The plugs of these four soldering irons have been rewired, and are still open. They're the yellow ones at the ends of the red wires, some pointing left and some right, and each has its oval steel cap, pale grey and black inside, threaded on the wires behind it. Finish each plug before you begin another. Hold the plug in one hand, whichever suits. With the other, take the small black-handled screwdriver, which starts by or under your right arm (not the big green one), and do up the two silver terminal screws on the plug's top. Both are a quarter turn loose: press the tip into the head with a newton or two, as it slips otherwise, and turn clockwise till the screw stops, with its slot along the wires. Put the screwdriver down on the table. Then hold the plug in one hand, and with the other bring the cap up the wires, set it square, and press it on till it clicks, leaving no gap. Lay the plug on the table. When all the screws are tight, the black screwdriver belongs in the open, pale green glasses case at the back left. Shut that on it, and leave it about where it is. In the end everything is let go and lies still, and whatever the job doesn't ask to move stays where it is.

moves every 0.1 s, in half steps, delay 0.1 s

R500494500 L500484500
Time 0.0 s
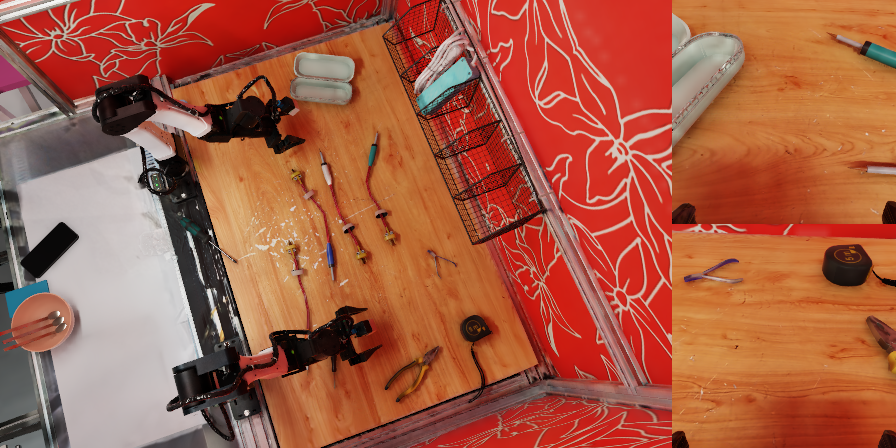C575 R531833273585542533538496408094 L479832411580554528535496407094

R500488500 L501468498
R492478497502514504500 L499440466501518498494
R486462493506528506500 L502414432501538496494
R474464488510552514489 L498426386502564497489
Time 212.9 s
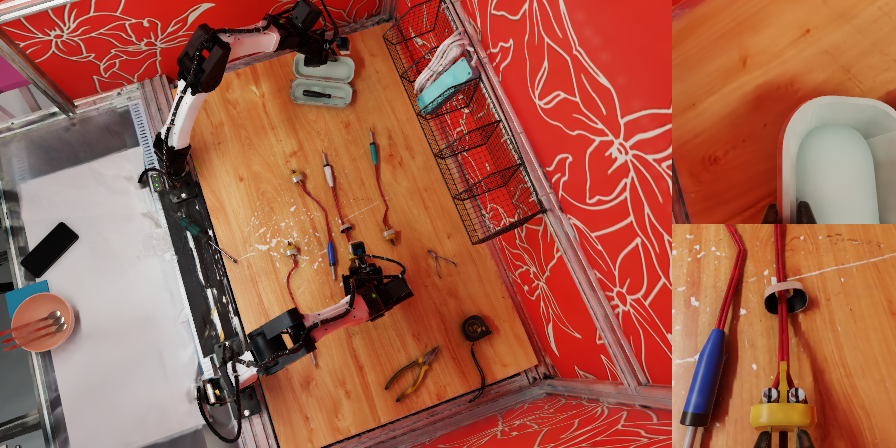C575 R520841319480567571596501526014 L505838469564576515491527404007

L498488496504500498495
L498484496508500498495
L498476492520500499495
L499468490531500497495
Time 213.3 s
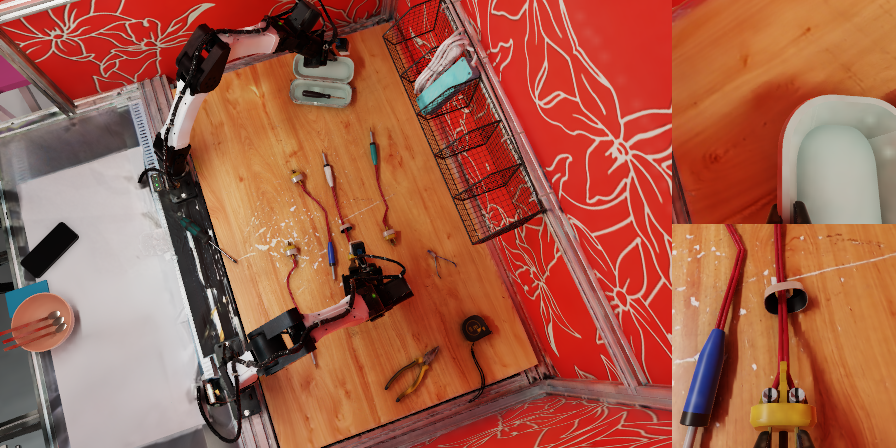C575 R520841319480567571596501526014 L505838469564575518492530405005

L500462486544500495507
L504458486554502495500
L508456488559502494500
L510454492563502491500
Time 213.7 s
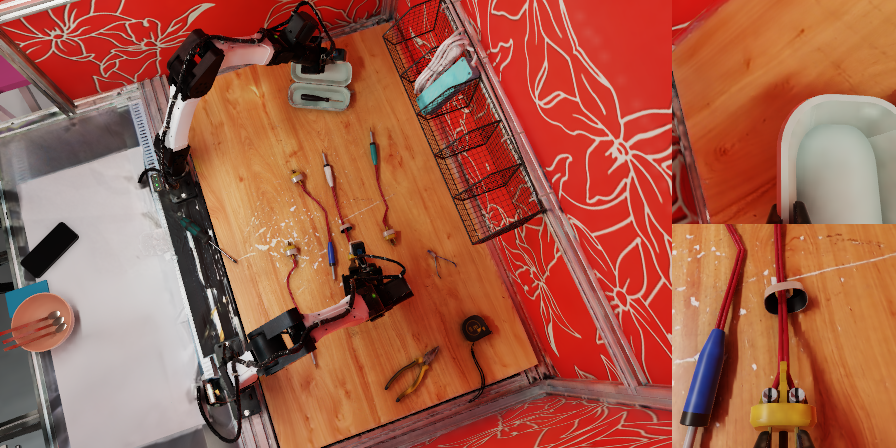C575 R520841319480567571596501526014 L504835464565569532492548413005

L509456494562502490500
L507460493560500492500
L507462493559500491500
L506466492558500492500
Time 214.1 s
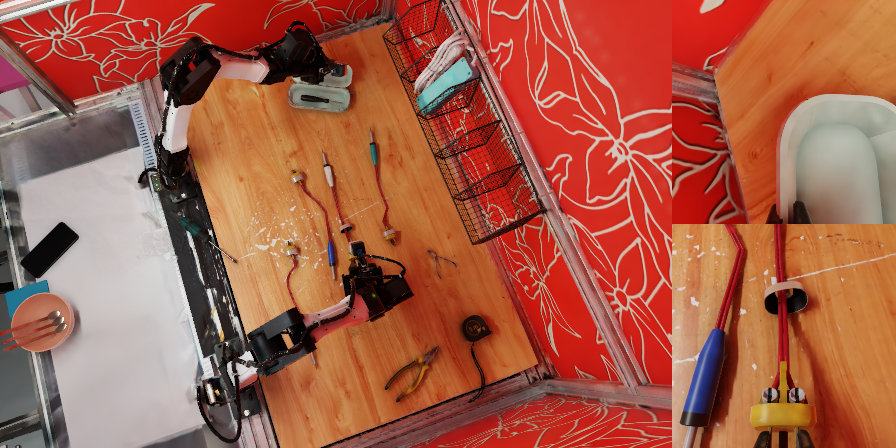C575 R520841319480567571596501526014 L504832461567557547492568427005

L507468490557500494500
L506470487555500493500
L504474486552500494500
L504476483550500493500
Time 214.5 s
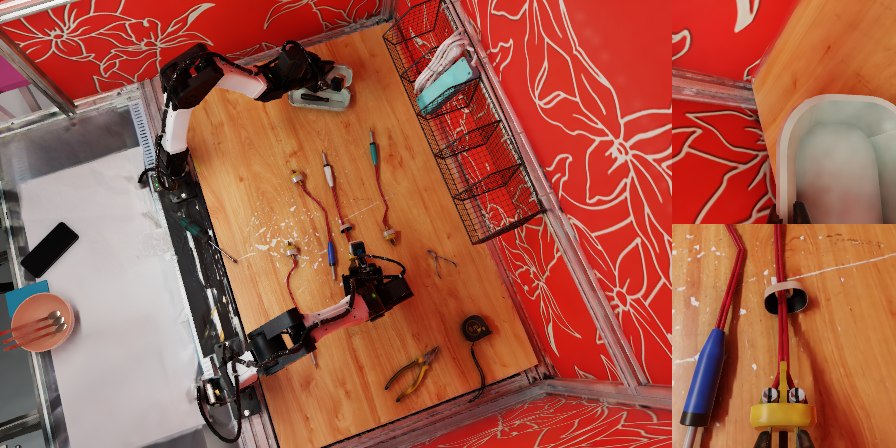C575 R520841319480567571596501526014 L503830458569540561494586450005

L504480486549500494500
L503484488549500494500
L505488489547498495500
L503490488545498494500
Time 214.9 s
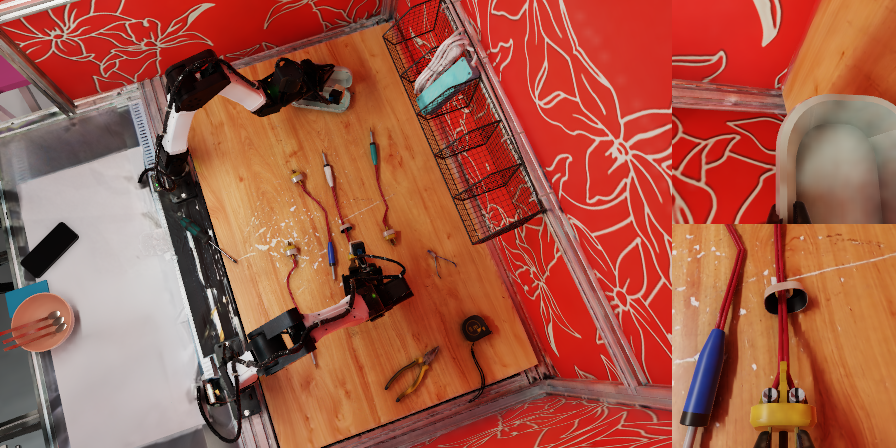C575 R520841319480567571596501526014 L503828454571525566495595470005

L503492488545498494500
L499496487542498494500
L499496490534498496500
L500496493527498496500
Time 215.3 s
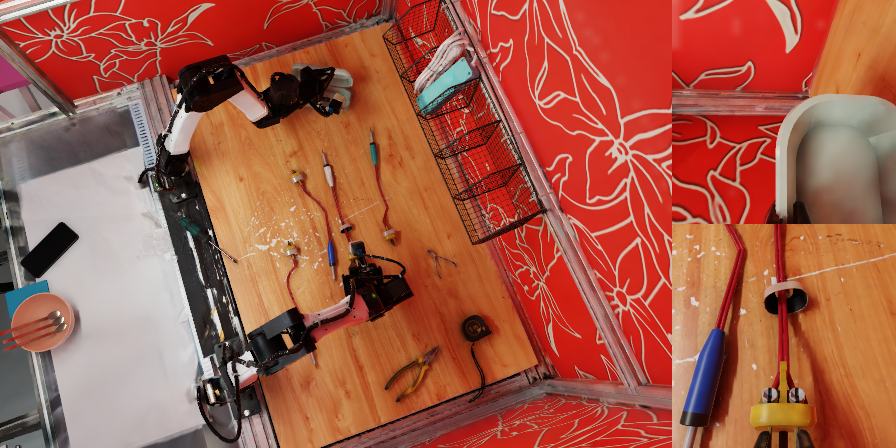C575 R520841319480567571596501526014 L504828451571510569498599488005

L499498497518498498500
L499498502513498499500
L498500503508498498500
L498502503506496499500
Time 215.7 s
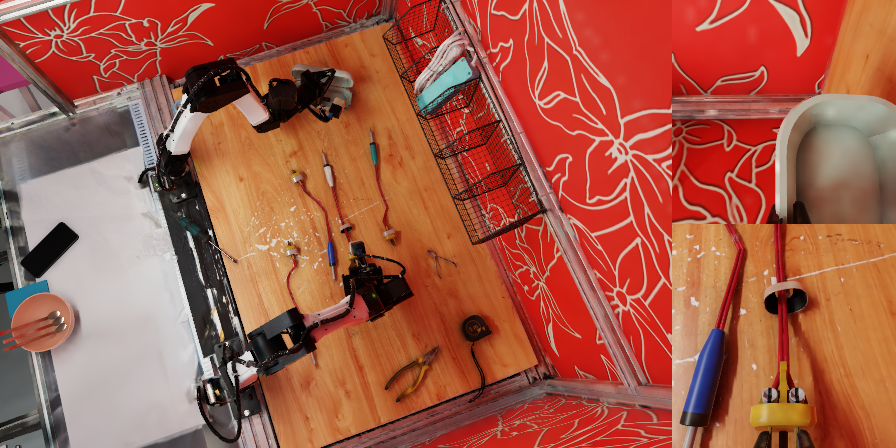C575 R520841319480567571596501526014 L504828450572505569498600494005

L498504503
L498504503
L499502504
L499502504
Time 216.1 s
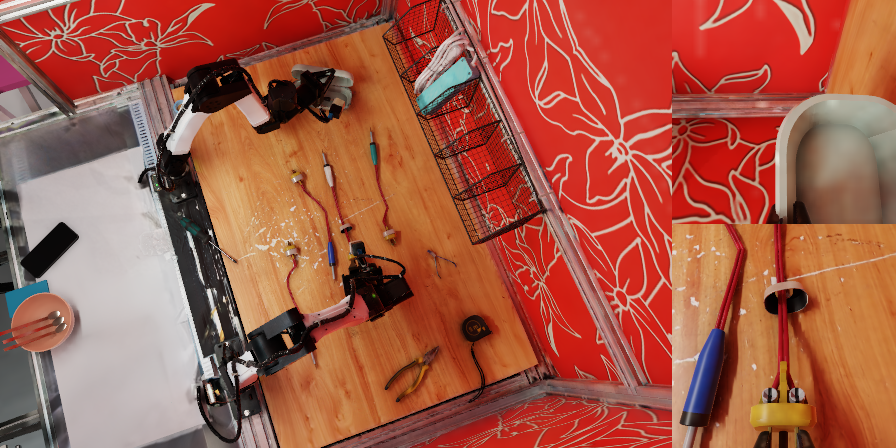C575 R520841319480567571596501526014 L504828450571504570499600496005

hold
hold
hold
L501502503500500500514
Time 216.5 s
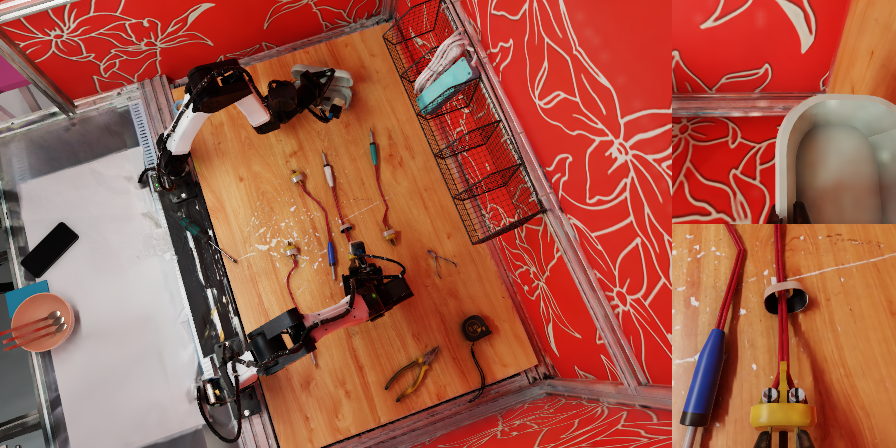C575 R520841319480567571596501526014 L504828451571503570499600496005

L501502503500500500507
hold
L503496499
L504494498
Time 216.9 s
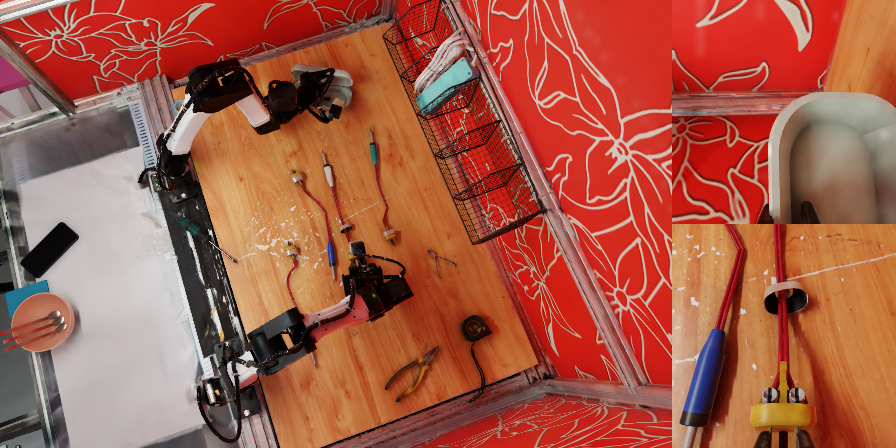C575 R520841319480567571596501526014 L504829451571504571498600497013

L504496498
L503496499
L503498499498502499506
L501498498498502499506
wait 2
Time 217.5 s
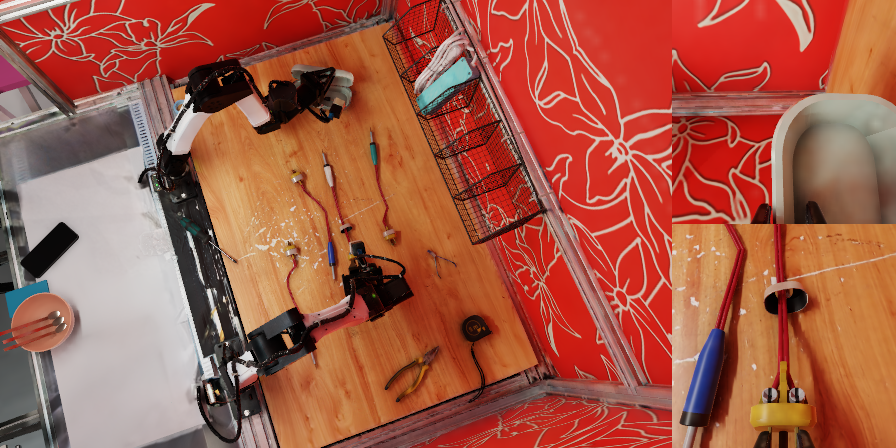C575 R520841319480567571596501526014 L504828451571503571498600497018

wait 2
L495500485
L491500470
L485500461494496498500
L480494454490494493500
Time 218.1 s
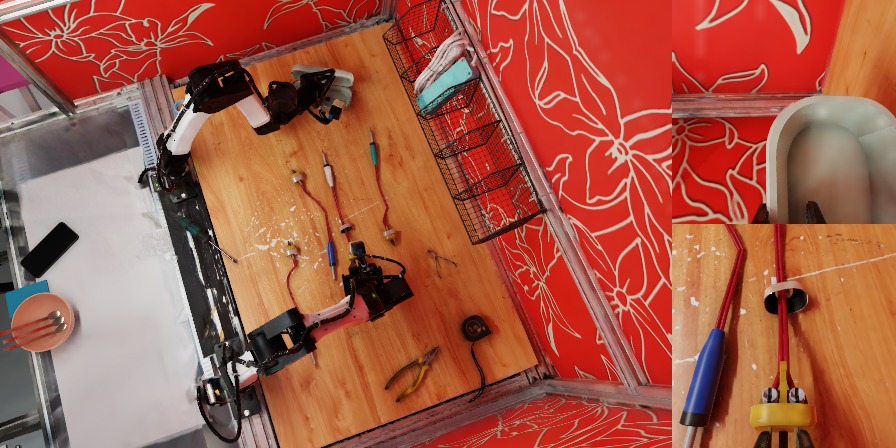C575 R520841319480567571596501526014 L503829448571504570498600496018

L480484458477484487500
L479476467463476483500
L479466481451466477500
L477466492442460476500
